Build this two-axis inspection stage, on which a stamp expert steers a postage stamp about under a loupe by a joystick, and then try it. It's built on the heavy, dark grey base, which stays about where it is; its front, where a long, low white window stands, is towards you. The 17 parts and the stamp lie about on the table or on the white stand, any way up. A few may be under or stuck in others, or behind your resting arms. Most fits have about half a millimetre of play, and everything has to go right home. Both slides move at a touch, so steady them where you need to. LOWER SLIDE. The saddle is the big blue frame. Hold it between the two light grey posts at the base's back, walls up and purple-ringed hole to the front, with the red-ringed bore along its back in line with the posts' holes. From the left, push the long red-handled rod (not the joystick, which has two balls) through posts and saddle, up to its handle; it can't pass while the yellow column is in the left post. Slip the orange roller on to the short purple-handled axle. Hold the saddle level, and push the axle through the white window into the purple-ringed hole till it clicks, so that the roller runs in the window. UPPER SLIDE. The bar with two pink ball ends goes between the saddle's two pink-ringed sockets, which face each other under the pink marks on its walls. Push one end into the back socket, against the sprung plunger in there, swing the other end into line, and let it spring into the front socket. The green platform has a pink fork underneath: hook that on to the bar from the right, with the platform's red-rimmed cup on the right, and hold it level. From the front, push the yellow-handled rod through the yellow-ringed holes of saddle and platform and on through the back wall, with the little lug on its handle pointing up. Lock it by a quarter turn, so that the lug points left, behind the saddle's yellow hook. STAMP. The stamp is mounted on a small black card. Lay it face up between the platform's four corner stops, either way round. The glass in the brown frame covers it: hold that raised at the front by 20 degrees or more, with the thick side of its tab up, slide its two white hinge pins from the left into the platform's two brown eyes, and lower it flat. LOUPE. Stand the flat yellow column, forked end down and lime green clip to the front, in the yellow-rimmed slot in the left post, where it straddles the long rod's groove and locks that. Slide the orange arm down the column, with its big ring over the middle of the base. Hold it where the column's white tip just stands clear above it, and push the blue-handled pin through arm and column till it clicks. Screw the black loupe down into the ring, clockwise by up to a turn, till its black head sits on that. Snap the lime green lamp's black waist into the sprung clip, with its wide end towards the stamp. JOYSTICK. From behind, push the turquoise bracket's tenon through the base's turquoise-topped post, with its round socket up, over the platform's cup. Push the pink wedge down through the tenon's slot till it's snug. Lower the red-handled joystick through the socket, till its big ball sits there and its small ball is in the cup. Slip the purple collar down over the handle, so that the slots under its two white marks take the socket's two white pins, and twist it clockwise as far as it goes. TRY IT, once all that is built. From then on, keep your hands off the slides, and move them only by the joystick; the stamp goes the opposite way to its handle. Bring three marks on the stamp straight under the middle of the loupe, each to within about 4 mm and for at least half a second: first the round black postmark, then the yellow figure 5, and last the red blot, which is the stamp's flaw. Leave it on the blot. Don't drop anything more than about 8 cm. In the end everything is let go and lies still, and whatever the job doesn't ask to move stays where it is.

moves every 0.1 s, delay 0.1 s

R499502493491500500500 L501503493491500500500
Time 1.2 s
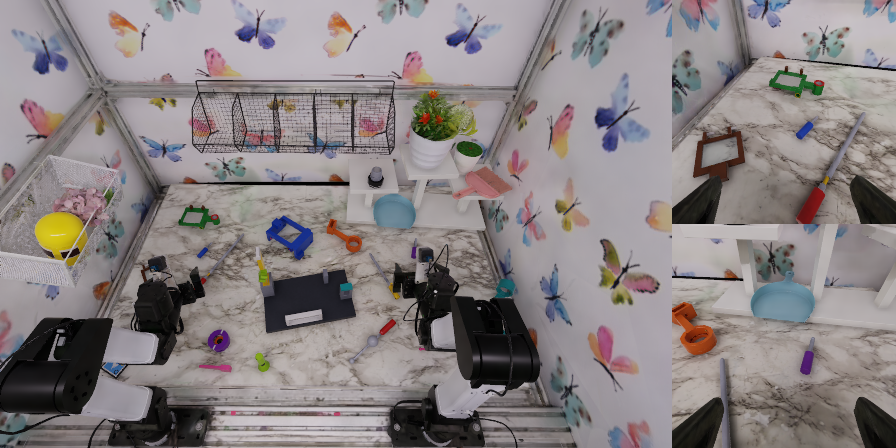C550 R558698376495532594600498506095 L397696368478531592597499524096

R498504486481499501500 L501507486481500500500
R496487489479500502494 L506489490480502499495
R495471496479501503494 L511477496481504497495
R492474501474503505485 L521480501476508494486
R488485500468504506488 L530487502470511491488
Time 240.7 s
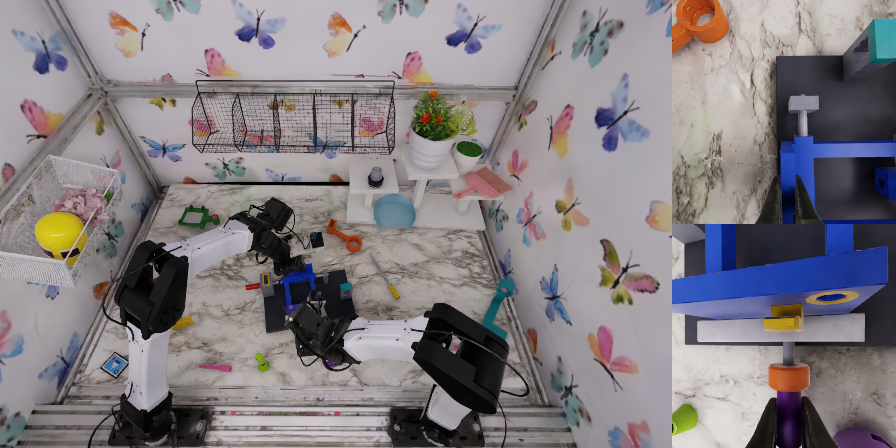C550 R486713330469587539595526518015 L480702375548587510519501402009

R496502501498497500490
R496502502498498500490
R496502502498498500490
R496501502
R496500502
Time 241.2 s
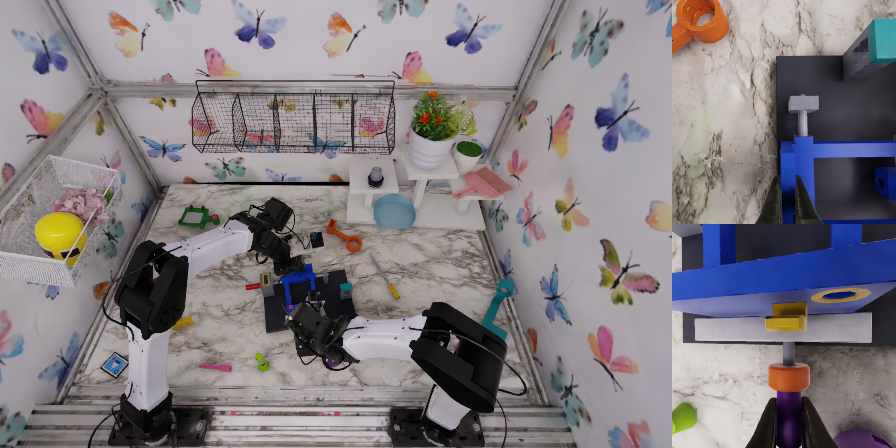C550 R485713330469588537595526519015 L480702375548587510519501402009

R497499501
hold
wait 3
R500500501
R500500503
R500500504499499500490
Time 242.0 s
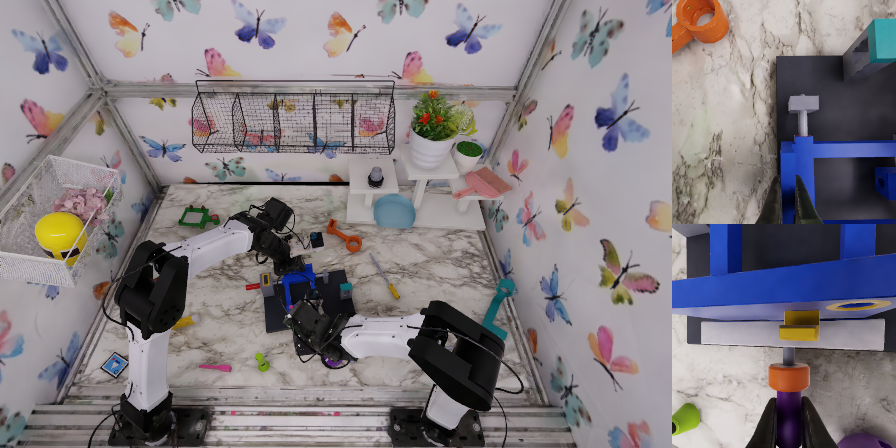C550 R485713331468588536594526520015 L480702375548587510519501402009

R500500504
R499500505
R498500506
R498500506
R498499509
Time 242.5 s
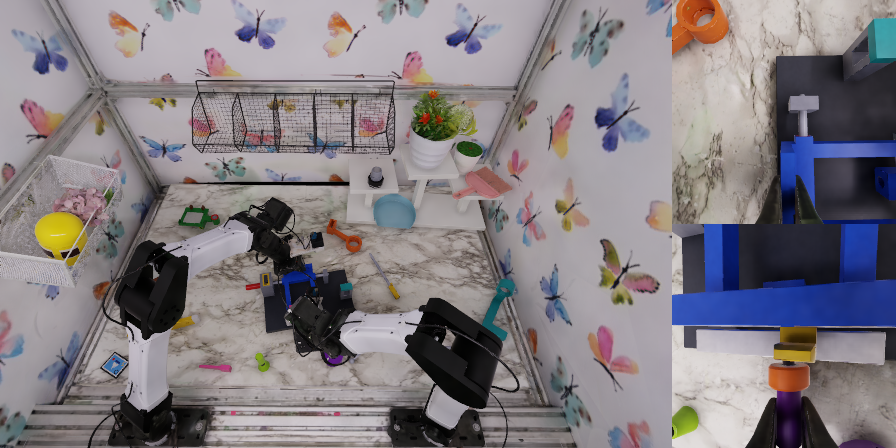C550 R485714332468588534594526520015 L480702375548587510519501402009

R497497512
R497497512503501501490
R496497514503502501490
R495497517504502502490
R495497517504502502490
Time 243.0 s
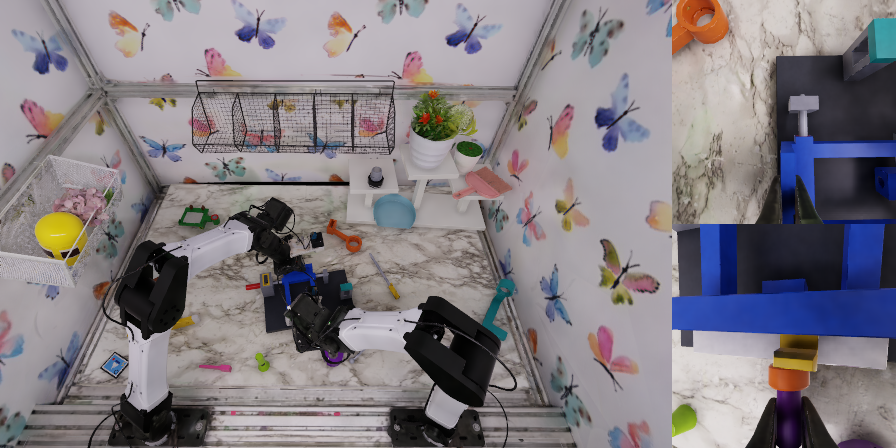C550 R485714332469590532594525521015 L480702375548587510519501402009

R500500500500500500490
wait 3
R500500503
R500500504
R499500506
R499500507
R499500508
R498500508
R498500508
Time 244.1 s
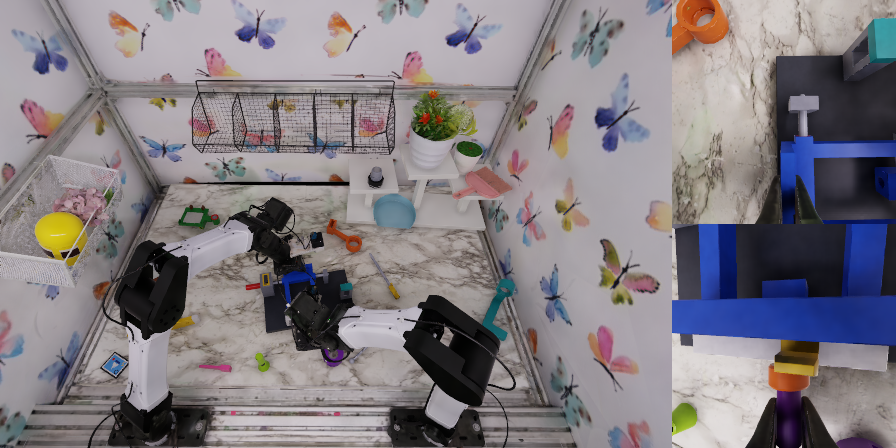C550 R485714332469590530595525521015 L480702375548587510519501402009

R498500508
R498500509
R498500509
R498500509
R498500509
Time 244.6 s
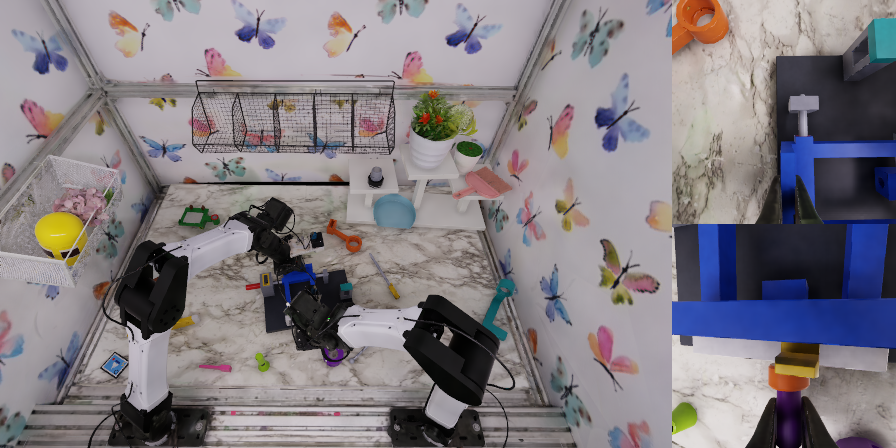C550 R485714332470591529595525521015 L480702375548587510519501402009

R498500509
R498500509
R498500509
R498501510
R498501510
R497500510
R497500510
R497500510
R497500510
R497500510
R498500510
R498500510
R498500510
R498500510
R498501510
R498501511
R498501511
R498502511
R497502510
R497502510
R496501510
R496501510
R496501510
R496500510502501501490
R496500510502501501490
R496499510503501501490
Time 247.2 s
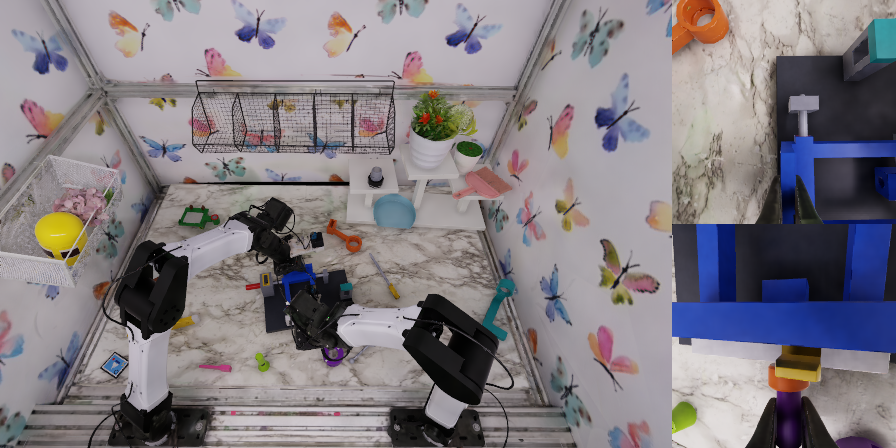C550 R485714332470591528595524522015 L480702375548587510519501402009

R496499509503501502490
R497499510503501502490
R497499510503502502490
R497499510503501502490
R498499510503501502490
R498499511503502502490
R498499511503502502490
R499499511503502502490
R499500511503502502490
R499500511503502502490
R499501510503502502490
R499501510503502502490
R498501510503502502490
R498501510504502502490
R498502510504502502490
R497502510503502502490
R497501510503502502490
R496501510504502502490
R496501510504502502490
R496501510504502502490
R496500510504502502490
R496500510504502502490
R496499510504502502490
R496499511504502502490
R496498511504502502490
R497498511504502502490
R497498511504502502490
R497498512504502502490
R498498512504502502490
R498498512504502502490
R498499512504502502490
R498499513504502502490
R498499513504502502490
R498500513504502502490
R498500512504502502490
R498500512504502502490
R498501512504502502490
R497501512504502502490
R497501512504502501490
R497501512504502501490
R496501512504502502490
R496500512504502502490
R496500512504502502490
R495500512504502502490
R495499512504502502490
R495499512504502502490
R495498512504502502490
R496498512504502502490
R496497512504502502490
R496497512504502502490
R497497512504502502490
R497497513504502502490
R497497513504502502490
R498497513504502502490
R498498513504502502490
R498498513504502502490
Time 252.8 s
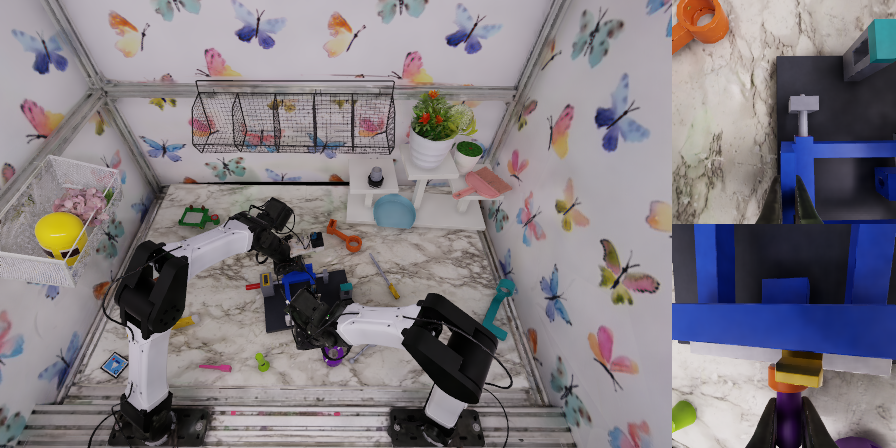C550 R485714332470592527594524522015 L480702375548587510519501402009

R498498513504502502490
R498499513504502502490
R498499513504502502490
R498500512504503502490
R497500512504503502490
R497500512504503502490
R496500512504503502490
R496500512504503502490
R496499512504503502490
R495499512504503502490
R495499512504503502490
R495498512504503502490
R495498512504503502490
R495497512504503502490
R495497512504503502490
R495497512504503502490
R496496513504503502490
R496496513504503502490
R496496513504503502490
R497496513504503502490
R497496514505503502490
R497497514505503502490
R497497515505503502490
R498497514504503502490
R497498514504503502490
R497498514504503502490
R497498513505502502490
R497499513505502502490
R497499513505503502490
R497499513505503502490
R496499512505503502490
R496499512505503502490
R495498512505503502490
R495498512505503502490
R495498511505503502490
R495497511505503502490
R495497511505503502490
R495496511505503502490
R496496511505503502490
R496496511505503502490
R496495511505503502490
R497496511505503502490
R497495511505503502490
R497496512505503502490
R498496512505503502490
R498496512505503502490
R498496513505503502490
R498497513505503502490
R498497513505503502490
R498497513505503502490
R497498513505503502490
R497498513505503502490
R497498513505503502490
R496498513505503502490
R496498513505503502490
R496498513505503502490
R495498512505503502490
R495497512505503502490
R495497512505503502490
R495496512505503502490
R495496512505503502490
R495495512505503502490
R496495512505503502490
R496495512505503502490
R496495512505503502490
R497495512505503502490
R497495512505503502490
R497495512505503502490
R498495513505503502490
R498495513505503502490
R498496513505503502490
R500500500500500500490
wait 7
R500497502505505501490
R500494503510509502490
R500494500510508502490
R502494498509506502490
R502493495506503502490
R502493492504501502490
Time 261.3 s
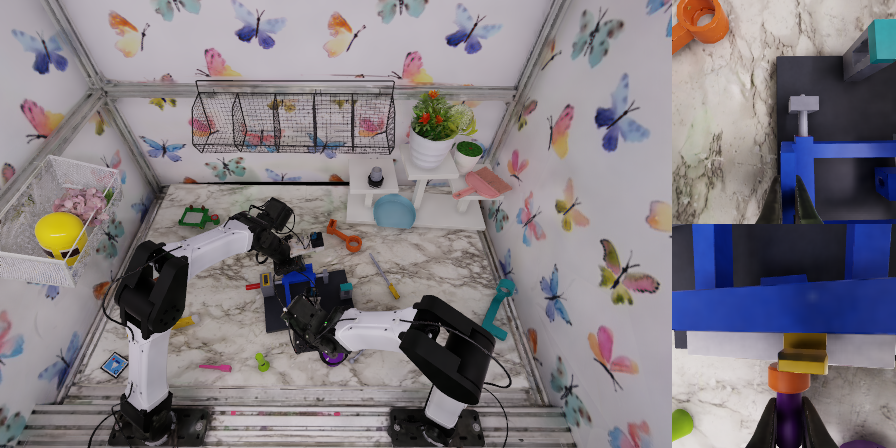C550 R484715332472590533595523519015 L480702375548587510519501402009

R503492490503500502490
R502492489503499502490
R502493489
R502496489
R504498489
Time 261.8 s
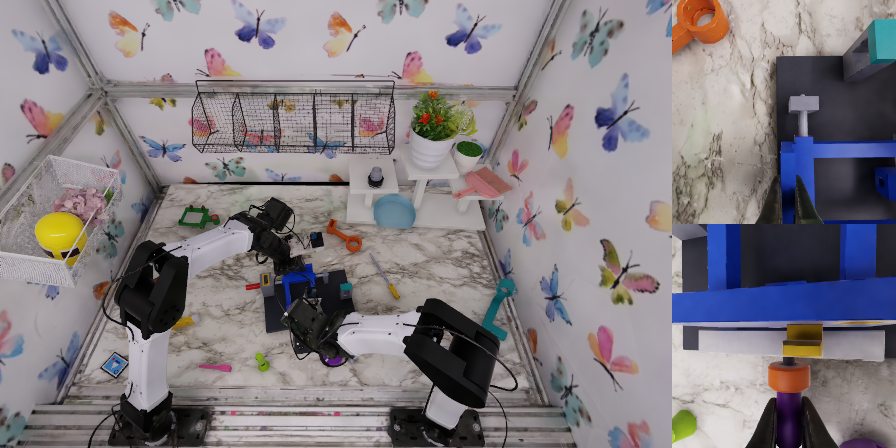C550 R484713332471588537595524520015 L480702375548587510519501402009

R505499487
R505500486498498499490
R504499486497498499490
R504499488
R504501492
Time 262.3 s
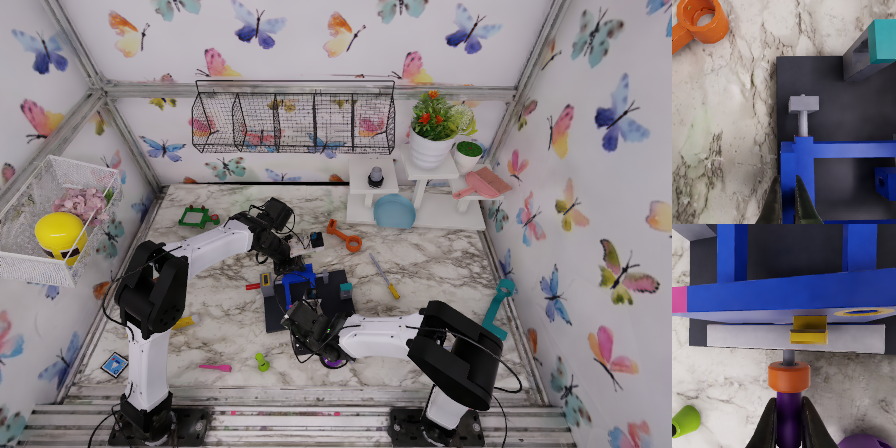C550 R484712331470587538595524521015 L480702375548587510519501402009

R504503494
R503504495
R501502496
R499501498
hold
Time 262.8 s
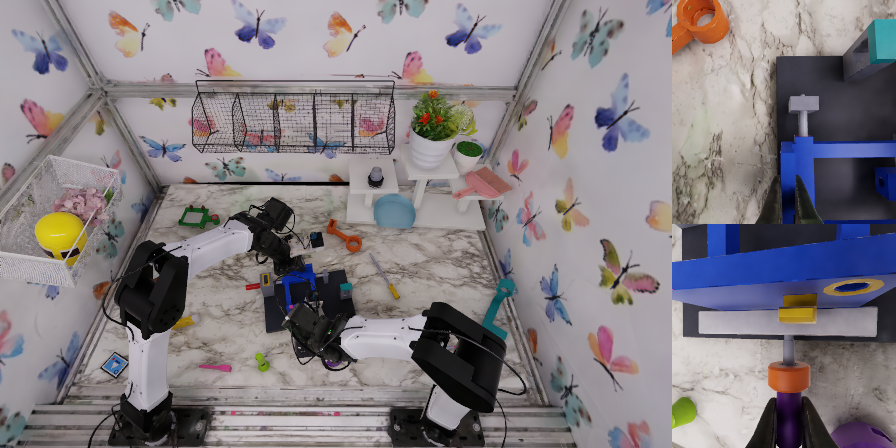C550 R486713329471589536595523520015 L480702375548587510519501402009

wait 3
R498500504
R497499507501501501490
R496499510
R496499510
R495499509
R495500509
R495500508
R496500508
R496500508
R496500507
